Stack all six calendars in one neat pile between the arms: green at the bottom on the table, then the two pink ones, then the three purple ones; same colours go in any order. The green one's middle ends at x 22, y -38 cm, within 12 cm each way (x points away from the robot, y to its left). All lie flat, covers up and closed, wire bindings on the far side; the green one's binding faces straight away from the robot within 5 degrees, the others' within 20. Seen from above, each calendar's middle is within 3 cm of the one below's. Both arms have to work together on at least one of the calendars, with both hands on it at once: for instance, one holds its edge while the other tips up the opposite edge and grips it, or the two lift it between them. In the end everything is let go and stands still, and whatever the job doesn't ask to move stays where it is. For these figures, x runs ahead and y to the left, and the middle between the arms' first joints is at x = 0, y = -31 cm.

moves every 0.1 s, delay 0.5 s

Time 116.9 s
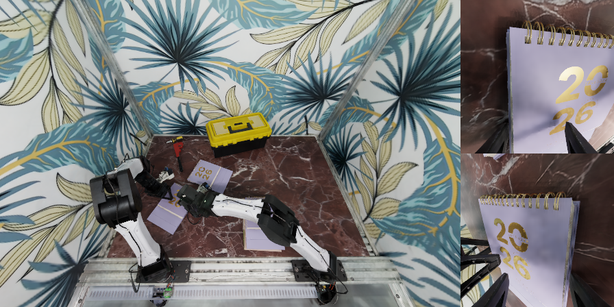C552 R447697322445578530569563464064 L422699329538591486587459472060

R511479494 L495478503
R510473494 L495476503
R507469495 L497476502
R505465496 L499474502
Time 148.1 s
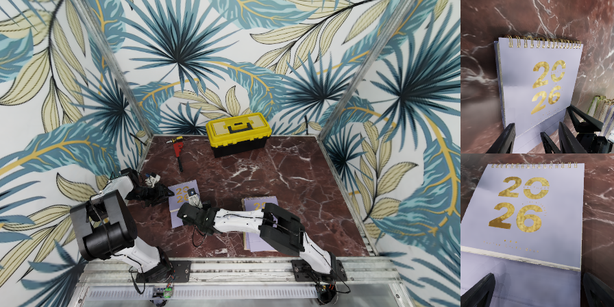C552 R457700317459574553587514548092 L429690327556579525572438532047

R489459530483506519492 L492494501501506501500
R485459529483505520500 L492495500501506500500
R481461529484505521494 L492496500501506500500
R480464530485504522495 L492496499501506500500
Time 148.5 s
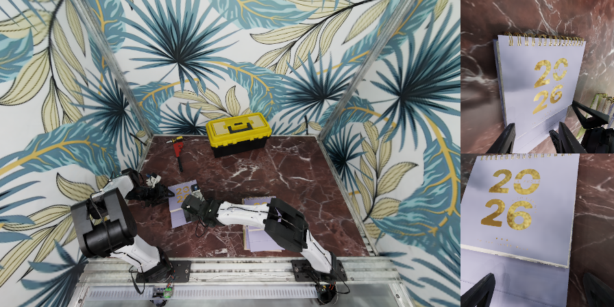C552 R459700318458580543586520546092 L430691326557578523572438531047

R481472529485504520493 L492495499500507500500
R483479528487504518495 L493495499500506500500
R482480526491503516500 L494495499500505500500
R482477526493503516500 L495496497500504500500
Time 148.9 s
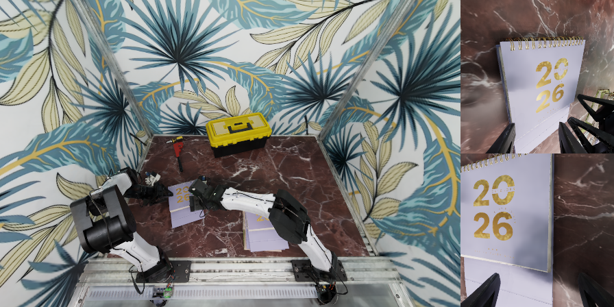C552 R463696324455586523588537530081 L427691327558579521574438526047

R481474528495502517500 L494496498500504500500
R481473528497502517500 L494496499501504500500
R482475529499502516495 L495496500501504500500
R483476529500502515495 L495495500500503500500
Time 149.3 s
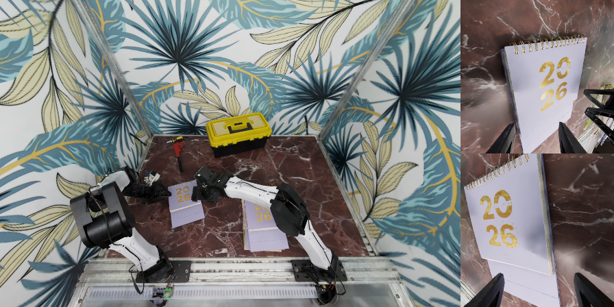C552 R463695327448585506585551513073 L426691327559579517575438522047

R483476529503502513500 L496495500
R483476528507501512500 L496495500
R483477527510501511500 L497496499
R483477527511501511500 L497496499
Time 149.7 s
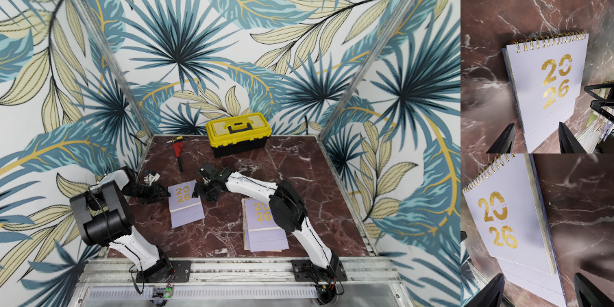C552 R463694328444583496583556503073 L425691326560579516576438520047

R483477527511501511500 L497496500
R483477527512501511500 L497496500
R484479525511501510500 L498496500
R486484520510500508500 L499498500
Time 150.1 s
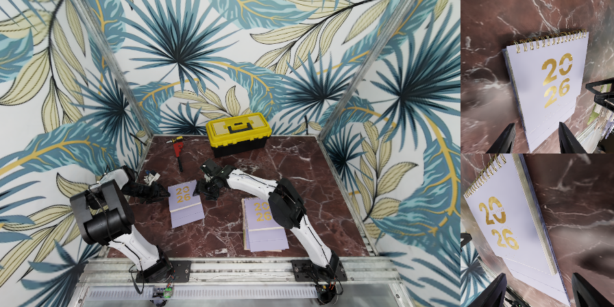C552 R463694329441580489581559495069 L424691326560579514577439518047

R490489516508500506500
R494495511506500504500
R497499506504500502500
R499501503
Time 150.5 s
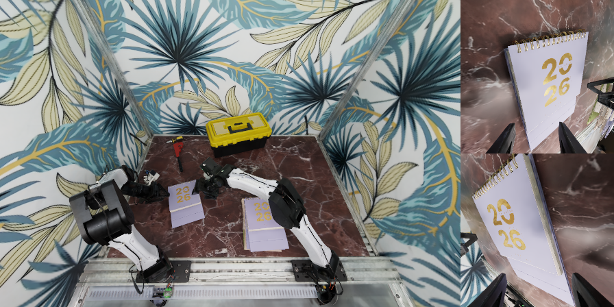C552 R461692331439578490579561496069 L424690326560579514577439518047

R500502500
R501503499
R502503498
R502503498
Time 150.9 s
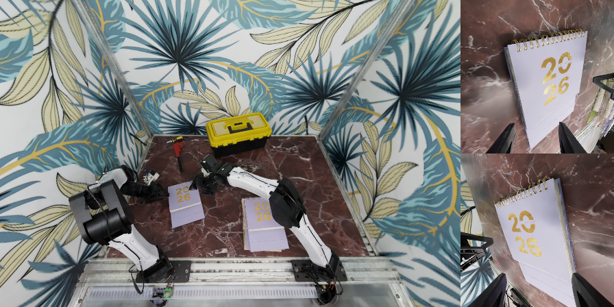C552 R458688335434575495575566500069 L424690326560579514577438518047

R502503498
R502503498
R502503499
R501502499
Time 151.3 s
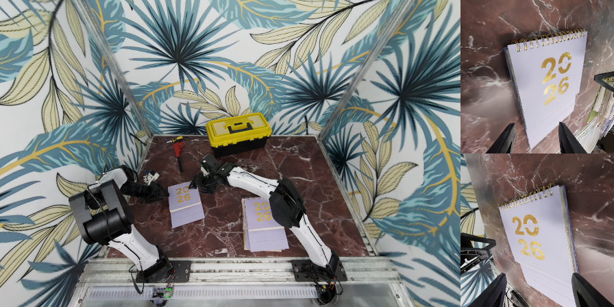C552 R458688336433574497574567502069 L424690326560579514577438518047

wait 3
R501502501499495500500 L506505495501496500500
R501503502499490500500 L511511490501491500500
R502516500498490498500 L511516489500492499500
R503523497497493498500 L507512496502494500500
R503521492497495498500 L501507506504496501500
R502520492497497499500 L502509504503497500500
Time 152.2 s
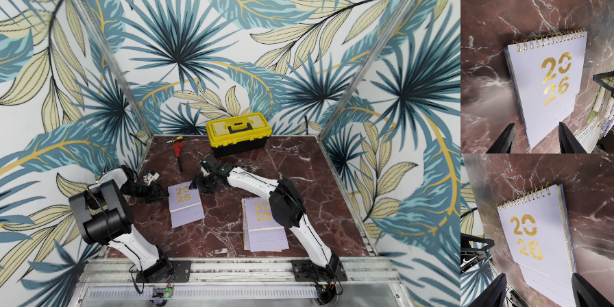C552 R458689335433575497575567502069 L424690326560579514577438518047

R501519491497497499500 L503510502
R501522492497498499500 L504511500
R502526491497498497500 L506512499
R503530490496498496500 L508512499
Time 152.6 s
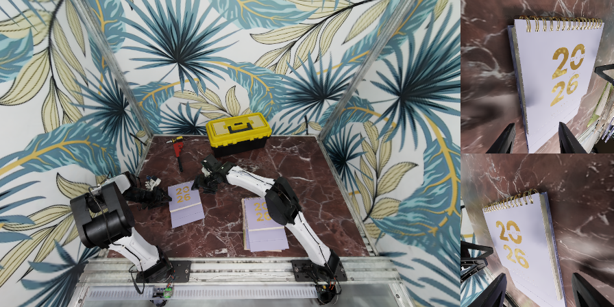C552 R460695337436577492577564504069 L426695322559579515575439524047

R504533489496499495500 L508510499
R502533488496499494500 L511508501
R500534487495499493500 L512508501
R500534485495499492500 L512508500
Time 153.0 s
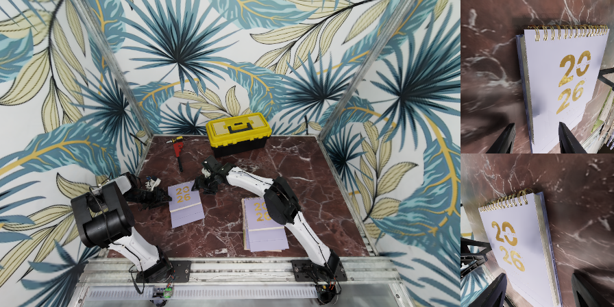C552 R459697337434575491575566506068 L425698323558580517576439524047

R498533484495499492500 L514507499
R499533483495499491500 L514506498
R500533483494500491500 L512507497
R503533482494500491500 L509507496
